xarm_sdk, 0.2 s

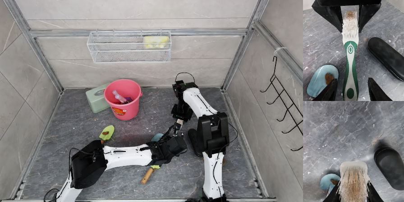R 402 -220 101, -1 0 -100, -41 -91 1, 32. L 291 -175 98, 73 -32 -61, -41 -91 -2, 48. Camera -129 -64 888, 65 0 -76, -1 -100 -1
right.set_servo_cartesian([401.9, -219.6, 100.5, 179.4, 0.6, -24.0])
right.set_gripper_position(305)
left.set_servo_cartesian([290.8, -174.7, 98.5, -178.2, -52.5, -25.9])
left.set_gripper_position(453)

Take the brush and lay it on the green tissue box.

right.set_servo_cartesian([401.9, -219.5, 100.5, 179.5, 0.7, -24.0])
right.set_gripper_position(0)
left.set_servo_cartesian([298.6, -179.5, 98.5, -178.8, -53.3, -25.3])
left.set_gripper_position(454)
